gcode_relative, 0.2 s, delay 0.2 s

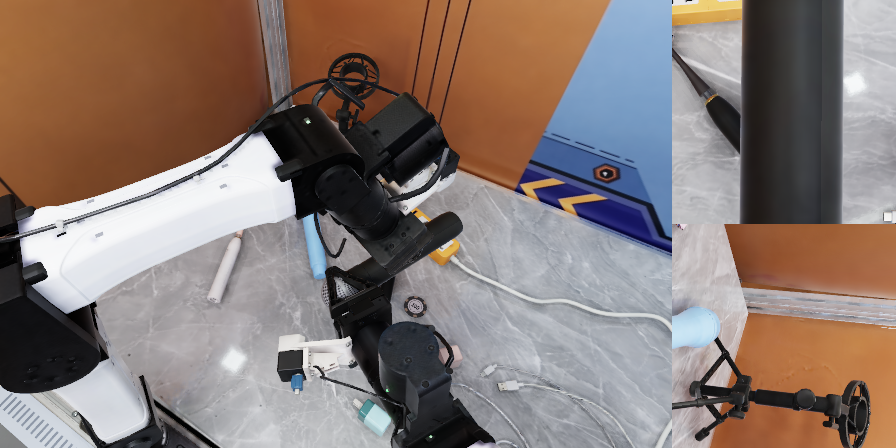R 282 147 187, 52 83 -19, 8 18 98, 50. L 360 104 243, 44 -19 -88, -41 -91 0, 64. Camera 42 7 709, 51 30 -80, 51 -86 0

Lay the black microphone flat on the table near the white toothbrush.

T1 G91 G1 X0.0 Y0.0 Z0.0 A0.0 B0.0 C0.0 S10.6
T2 G91 G1 X11.2 Y-6.6 Z-12.1 A-0.5 B-1.1 C0.0 S64.9
